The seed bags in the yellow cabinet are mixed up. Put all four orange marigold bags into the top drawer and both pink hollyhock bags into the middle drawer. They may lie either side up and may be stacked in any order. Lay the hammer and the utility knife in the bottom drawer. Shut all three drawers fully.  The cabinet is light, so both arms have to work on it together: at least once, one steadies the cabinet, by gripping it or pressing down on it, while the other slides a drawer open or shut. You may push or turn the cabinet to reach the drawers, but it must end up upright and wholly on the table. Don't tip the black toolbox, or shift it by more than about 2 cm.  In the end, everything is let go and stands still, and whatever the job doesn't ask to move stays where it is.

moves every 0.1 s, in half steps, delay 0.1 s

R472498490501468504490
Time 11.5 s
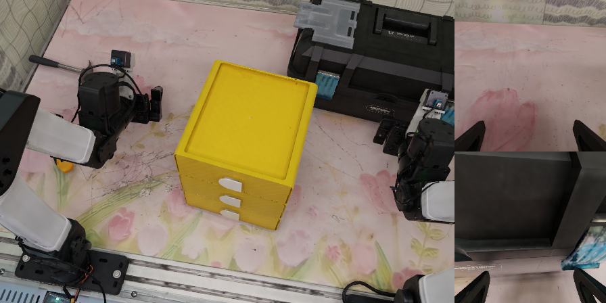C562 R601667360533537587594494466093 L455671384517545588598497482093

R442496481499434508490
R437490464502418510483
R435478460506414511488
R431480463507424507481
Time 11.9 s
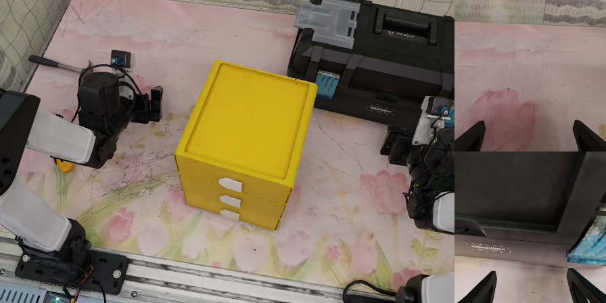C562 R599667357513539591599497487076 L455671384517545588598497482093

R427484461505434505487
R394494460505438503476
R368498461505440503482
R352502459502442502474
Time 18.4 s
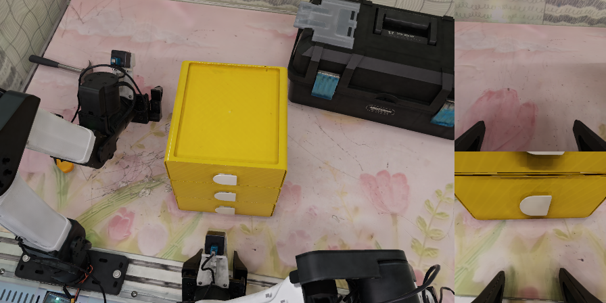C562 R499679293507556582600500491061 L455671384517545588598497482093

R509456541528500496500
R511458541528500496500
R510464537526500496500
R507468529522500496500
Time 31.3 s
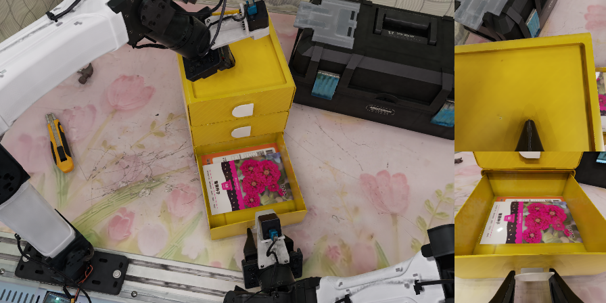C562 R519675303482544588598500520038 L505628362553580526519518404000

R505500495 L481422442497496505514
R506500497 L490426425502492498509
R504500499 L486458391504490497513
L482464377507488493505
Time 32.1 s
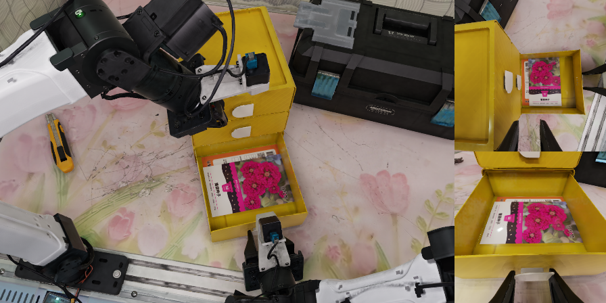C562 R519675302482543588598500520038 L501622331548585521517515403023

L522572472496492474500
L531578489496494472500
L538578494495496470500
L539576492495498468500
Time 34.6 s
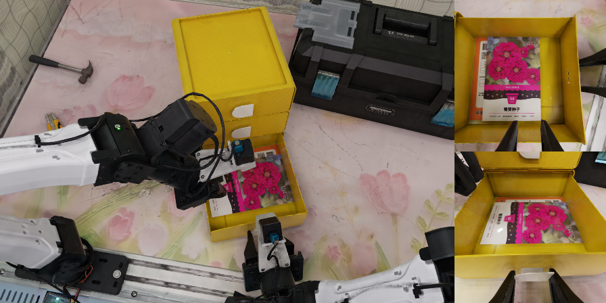C562 R519675302482543589598500520038 L501660318554583511519500402025

hold
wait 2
L529518505501498496500
L560532509504496489500
L578560508504496489500
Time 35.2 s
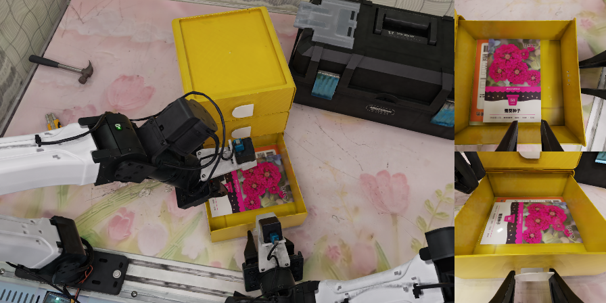C562 R519675302482543589598500520038 L502659318555583511519500402025

L583580499503498493500
L557578499
L536566500502498498500
L521552505
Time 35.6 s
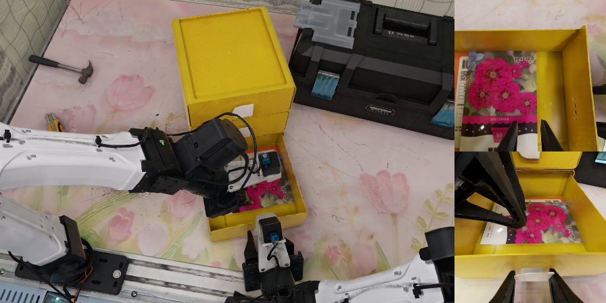C562 R519675302482543589598500520038 L513670317556582511518500402025

L517550503
L508560499500498502500
L501566494499498506500
L497552492
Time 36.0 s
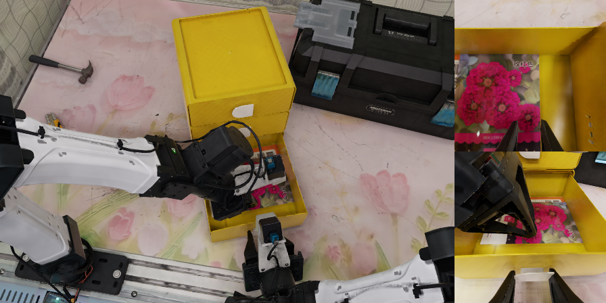C562 R519675302482543589598500520038 L516676318557581511519500402025

L495536493
L493524495
L491522495
L489524494
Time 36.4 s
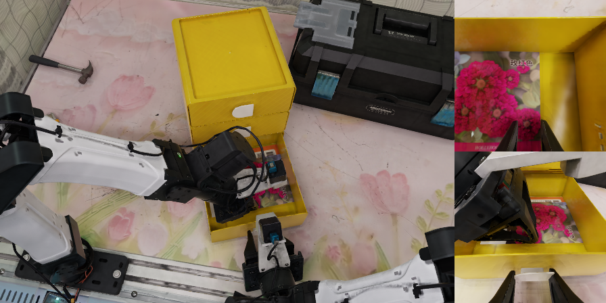C562 R519675302482543589598500520038 L517679318557582511519500402025

L489524494
L489522494
L493514497
L496508499
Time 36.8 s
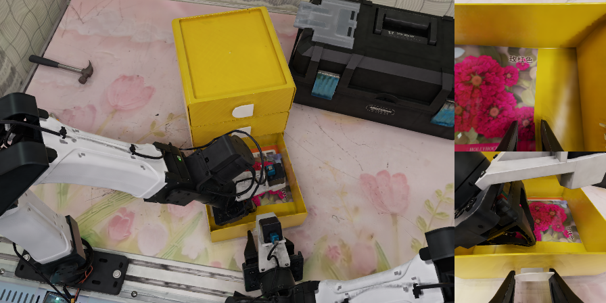C562 R519675302482543589598500520038 L516681318556582512520501402025

L496508499
L495508497
L495506497
L493508497
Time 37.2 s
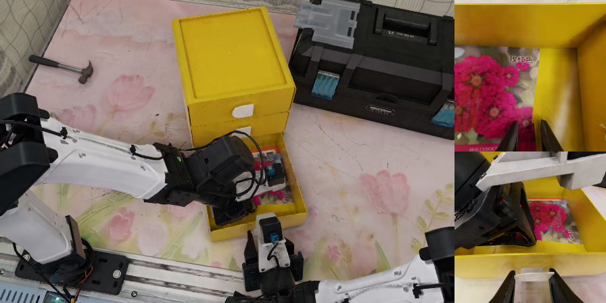C562 R519675302482543589598500520038 L516681318556582512520501402025

L493506497
L493506497
L495506497
L495506497
L495506497498502502495
L495506497498502502495
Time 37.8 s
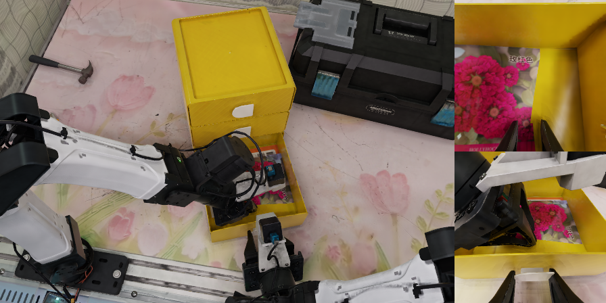C562 R519675302482543589598500520038 L516681318556582512520501402025

L495506497498502502493
L493506497498502502493
L494506499498500502493
L494506501501500504493
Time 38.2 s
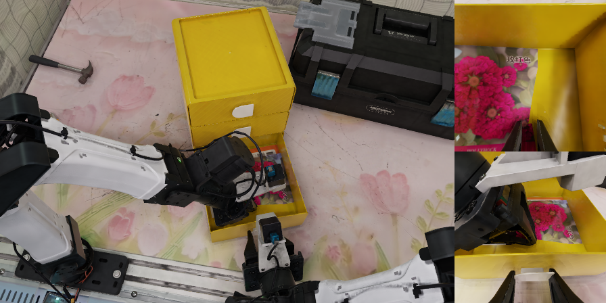C562 R519675302482543589598500520038 L517681317557582511519500402016

L492504503501500504494
L492504503501498504495
L493504505501498504495
L493504507503498504495
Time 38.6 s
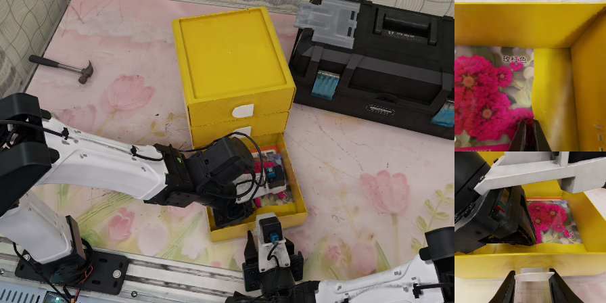C562 R519675302482543589598500520038 L517681317557582510518499402009

L493504507503498504495
L493504505503498504495
L494504503503498504506
L495504505
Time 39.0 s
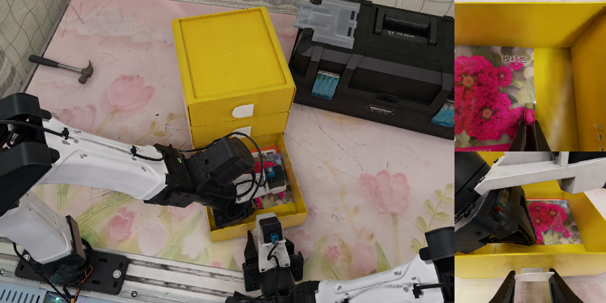C562 R519675302482543589598500520038 L517681317557582510518499402009

L494502503
L494502503
L495502505
L497502505
L497502505
L497502505
L493464497498500502500
L491426491497502505500
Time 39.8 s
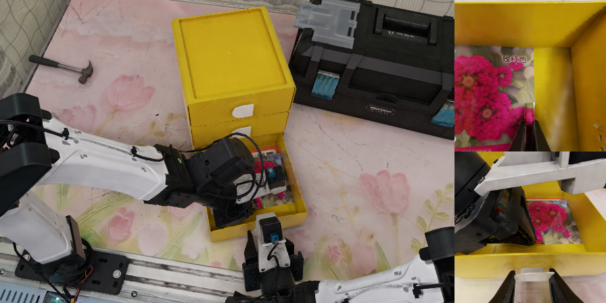C562 R519675302482543589598500520038 L517681317557582510518499402009

L491384491
L505346491499504492500
L507352493498504488500
L511370492498504486500
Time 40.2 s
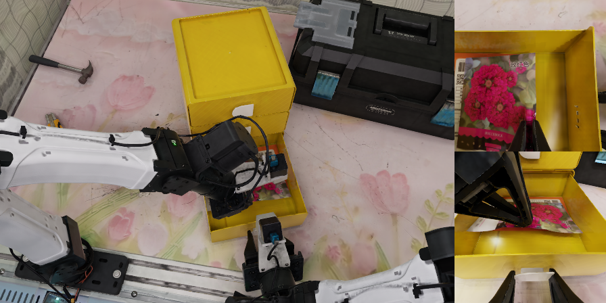C562 R519675302482543589598500520038 L515668318552584512520501402009

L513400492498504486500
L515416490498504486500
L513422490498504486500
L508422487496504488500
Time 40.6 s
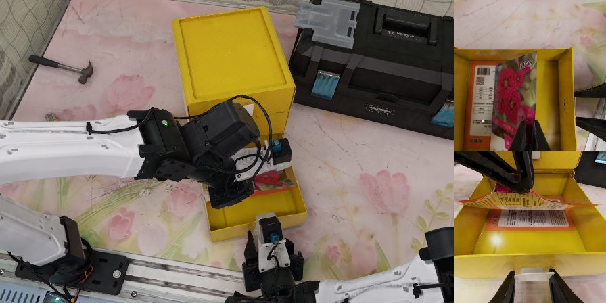C562 R519675302482543589598500520038 L514659318552585512520502402009

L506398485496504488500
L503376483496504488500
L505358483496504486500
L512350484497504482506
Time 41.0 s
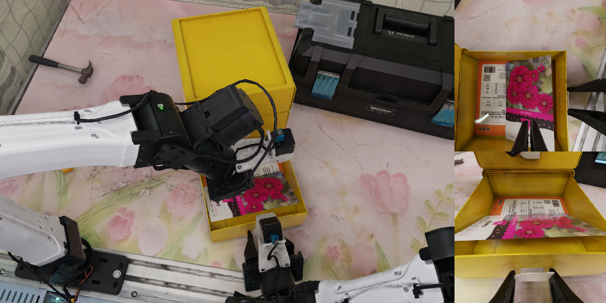C562 R519675302482543589598500520038 L513650318549586511520502402005

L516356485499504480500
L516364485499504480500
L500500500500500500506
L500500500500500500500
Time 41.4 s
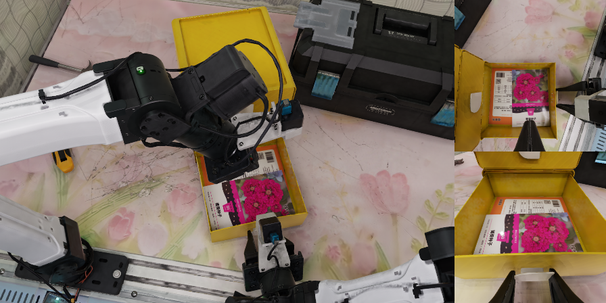C562 R519675302482543589598500520038 L514634318551585512520502402001

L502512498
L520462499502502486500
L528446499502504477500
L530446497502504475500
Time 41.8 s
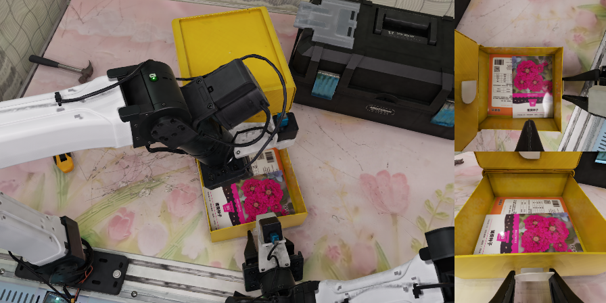C562 R519675302482543589598500520038 L510641318541590512521504402000

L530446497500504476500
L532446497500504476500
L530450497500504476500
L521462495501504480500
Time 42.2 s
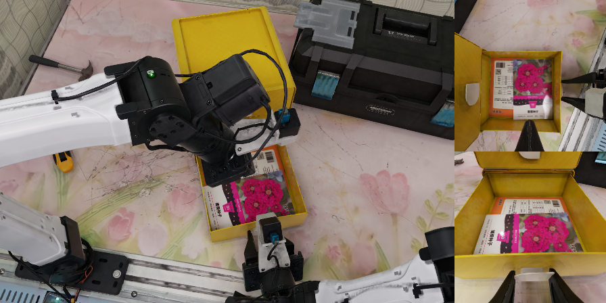C562 R519675302482543589598500520038 L512638318545589513521504402000

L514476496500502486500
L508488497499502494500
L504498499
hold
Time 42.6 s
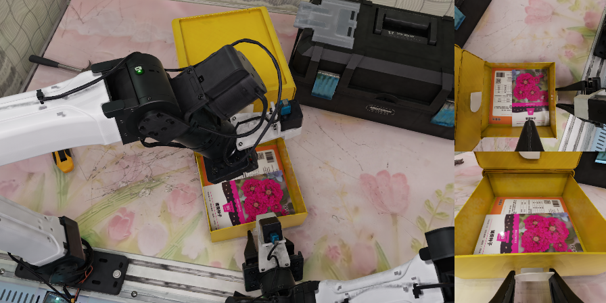C562 R519675302482543589598500520038 L514634318551585512520502402000

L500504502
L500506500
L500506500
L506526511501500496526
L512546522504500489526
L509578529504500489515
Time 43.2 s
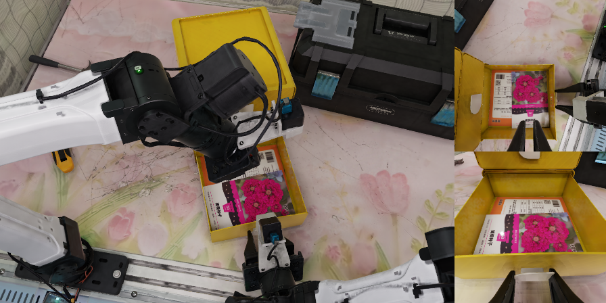C562 R519675302482543589598500520038 L514633318552584512519502402010

L500594535504500489500
L498588537504500485500
L500584538505500483500
L500584536505500483500
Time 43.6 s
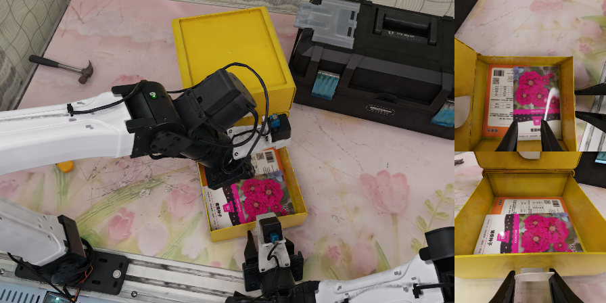C562 R519675302482543589598500520038 L513651323553584512521501402025

L501588534506500485500
L501586530502500489500
L498586525501500494500
L503568516
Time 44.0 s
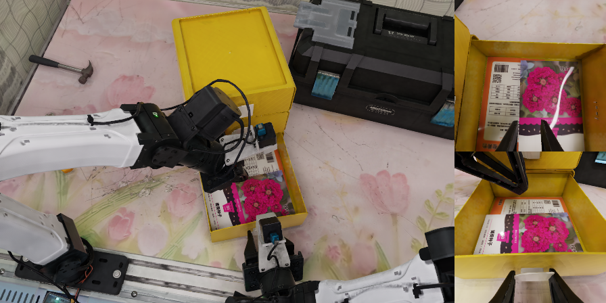C562 R519675302482543589598500520038 L511666328556582514523500403025

L503554508502502498500
L509544503
L509544503
L501552496498500502500
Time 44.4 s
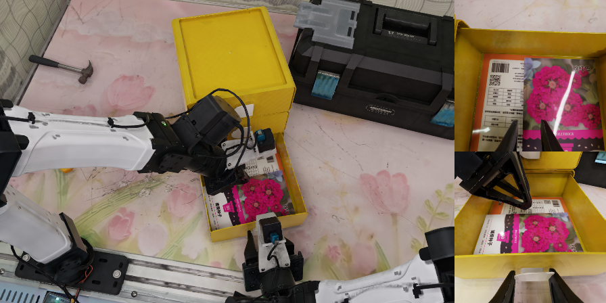C562 R519675302482543589598500520038 L513673330557581514523501403025

L494558491497500505500
L492546491
L491530493
L493518493
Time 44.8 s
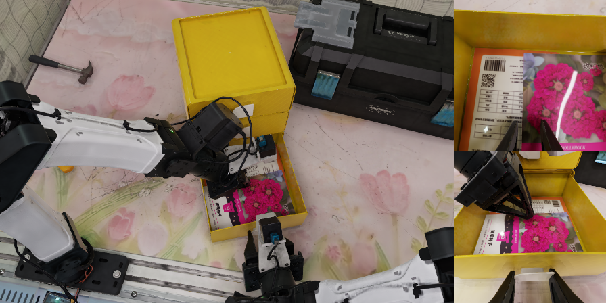C562 R519675302482543589598500520038 L513678330556582514523500403025

L491516491
L488518490
L486518490
L488516490
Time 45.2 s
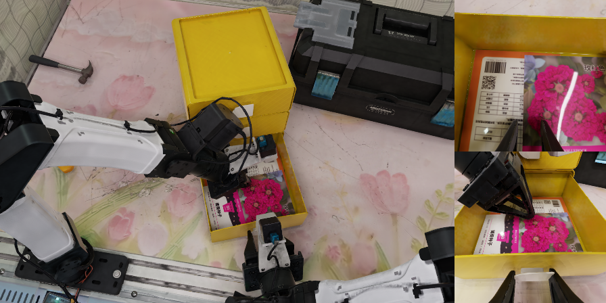C562 R519675302482543589598500520038 L513679331556581514523501403025

L493510493
L497506496
L497504496
L498504498
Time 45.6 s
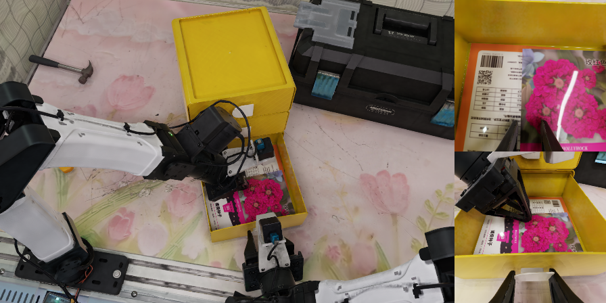C562 R519675302482543589598500520038 L512680330556582514523500403025

L498504498
L498504498
L498504498
L498504498
L498504498
L498502498
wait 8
L498506498
L498510498
L498508498
L498508498
L498508498
L498508498
L498508498
L498508498
L498506498
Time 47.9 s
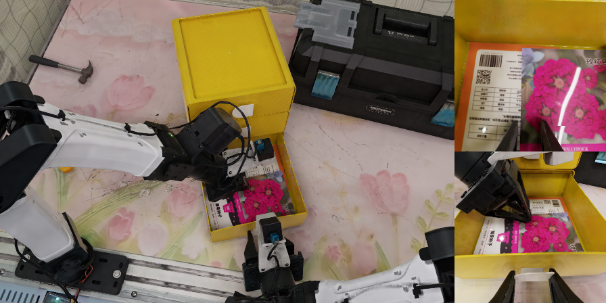C562 R519675302482543589598500520038 L512681330556582514524500403025

L498506498
L498506498
L498506498
L498506498498500502495
L498506498498500502495
L496506501500500502493
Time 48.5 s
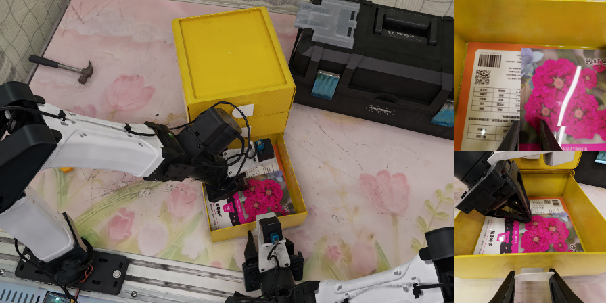C562 R519675302482543589598500520038 L513681329556582513523500403022

L496506503500500502493
L496506503500500502493
L494508501498500502493
L494508499498500502494
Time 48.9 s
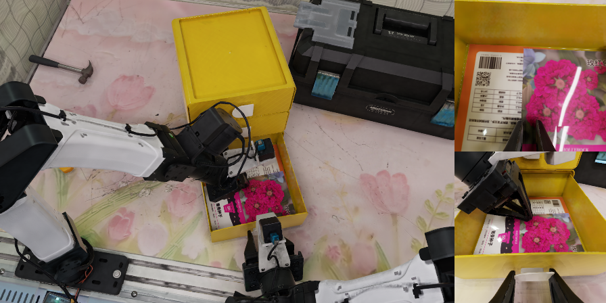C562 R519675302482543589598500520038 L513680330557581514523500403015

L492508499499500504495
L491508497499500504495
L491506497499500504495
L491506497499500504495
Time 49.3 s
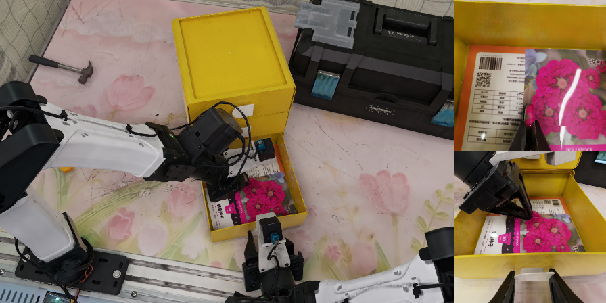C562 R519675302482543589598500520038 L513681330557581514523501403009

L491506497499500504495
L494506499499500504506
L494504499
L494504499
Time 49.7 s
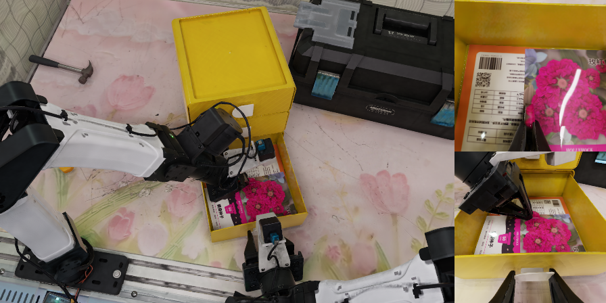C562 R519675302482543589598500520038 L513681330557581514523501403009

L496504499
L496504499
L496504499
L496504499
L496504499
L496504499
L496504499
L496504499
L499462492
L500422486498502502500
L500382478
L510348472501504494500
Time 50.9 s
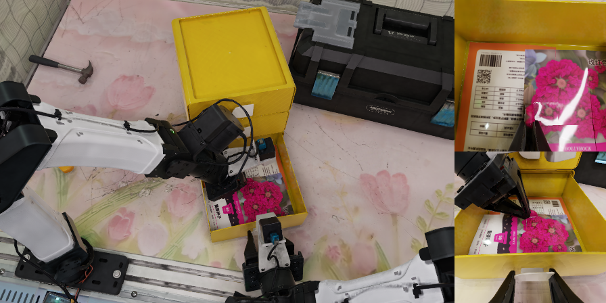C562 R519675302482543589598500520038 L512679329554583513523500403009

L512352472502506489500
L517364481504504487500
L517394493504500485500
L521406503505498483500
